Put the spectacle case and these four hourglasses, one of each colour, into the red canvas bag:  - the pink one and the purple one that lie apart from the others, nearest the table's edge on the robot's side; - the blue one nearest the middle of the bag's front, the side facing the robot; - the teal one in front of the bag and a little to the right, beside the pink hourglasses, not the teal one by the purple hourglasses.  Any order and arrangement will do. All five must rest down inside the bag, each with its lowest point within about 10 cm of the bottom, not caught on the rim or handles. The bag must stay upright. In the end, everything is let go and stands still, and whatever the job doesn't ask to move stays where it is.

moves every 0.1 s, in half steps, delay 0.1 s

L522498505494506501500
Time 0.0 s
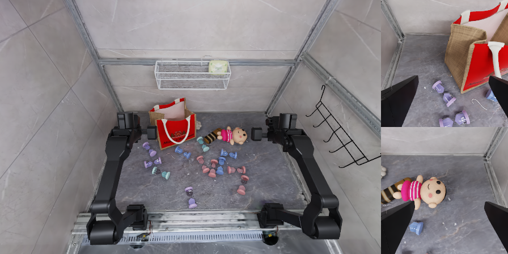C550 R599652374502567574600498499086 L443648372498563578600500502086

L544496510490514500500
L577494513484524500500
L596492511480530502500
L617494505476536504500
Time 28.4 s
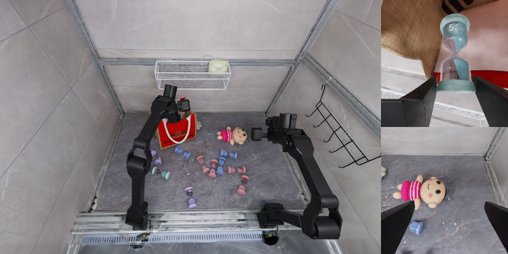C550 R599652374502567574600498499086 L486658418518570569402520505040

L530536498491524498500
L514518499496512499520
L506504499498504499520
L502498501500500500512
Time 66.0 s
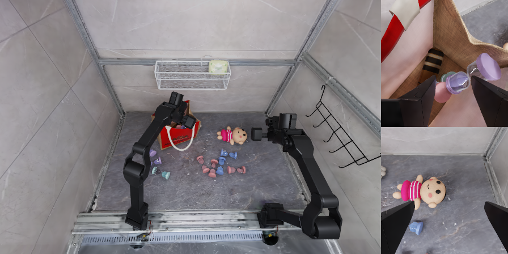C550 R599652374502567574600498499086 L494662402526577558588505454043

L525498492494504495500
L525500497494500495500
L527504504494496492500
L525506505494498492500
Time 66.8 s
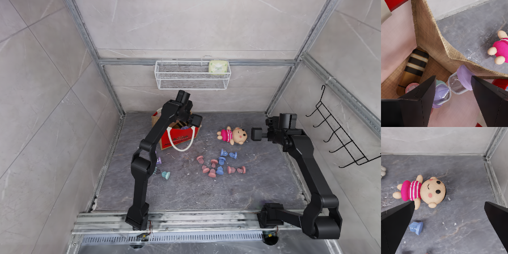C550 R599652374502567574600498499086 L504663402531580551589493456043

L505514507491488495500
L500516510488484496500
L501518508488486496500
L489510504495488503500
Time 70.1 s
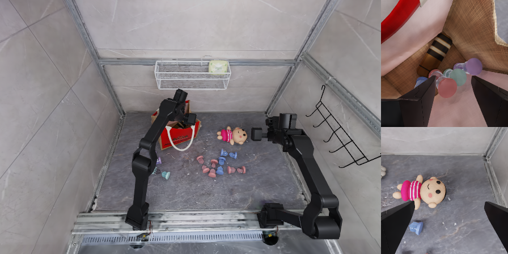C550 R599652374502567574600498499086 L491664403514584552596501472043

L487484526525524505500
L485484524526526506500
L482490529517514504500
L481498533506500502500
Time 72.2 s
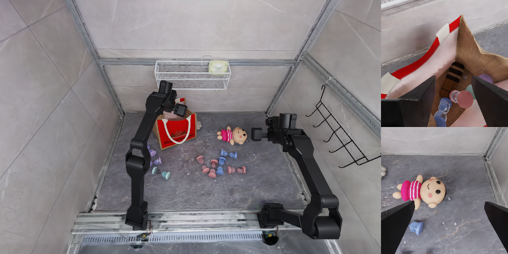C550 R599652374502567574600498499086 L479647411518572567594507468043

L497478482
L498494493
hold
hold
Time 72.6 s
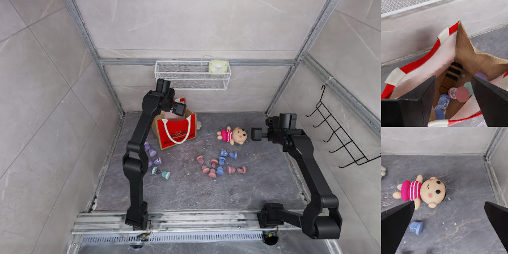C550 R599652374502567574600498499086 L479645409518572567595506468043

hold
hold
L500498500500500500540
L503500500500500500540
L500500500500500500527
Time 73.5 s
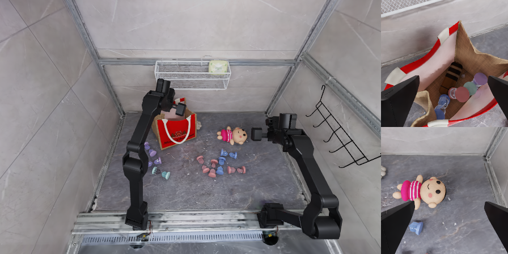C550 R599652374502567574600498499086 L479645409518572567595506468084

hold
hold
hold
hold
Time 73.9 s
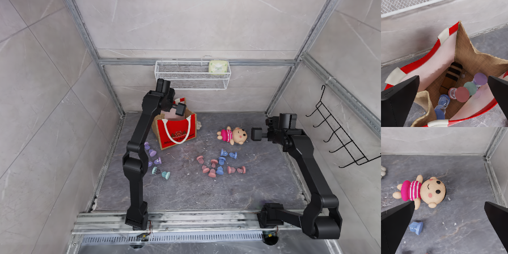C550 R599652374502567574600498499086 L479645409518572567595506468084

hold
hold
hold
hold
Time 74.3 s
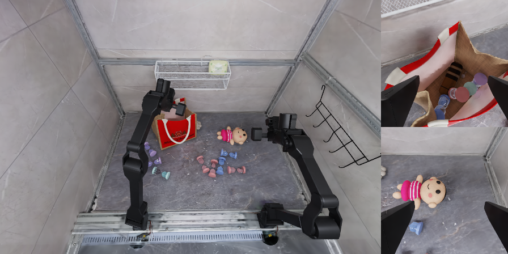C550 R599652374502567574600498499086 L479645409518572567595506468084

hold
hold
hold
hold
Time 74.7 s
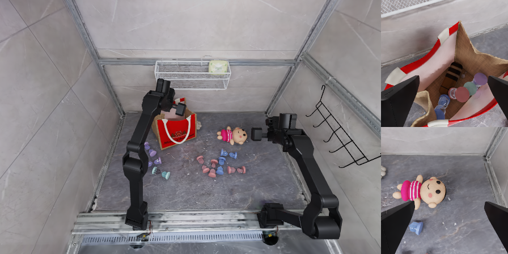C550 R599652374502567574600498499086 L479645409518572567595506468084

done
